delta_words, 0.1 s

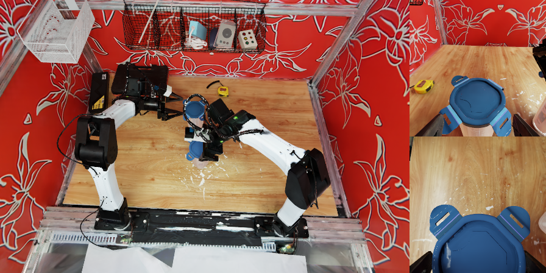R -5 762 368, -54 84 -1, 0 1 100, 93. L -97 736 546, 98 18 4, 4 0 -100, 70. Camera 908, 1 88 48, 100 -1 0

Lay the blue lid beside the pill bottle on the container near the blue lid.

R left 1 up 11 tipleft 1 open 1 L tipaway 0 close 1
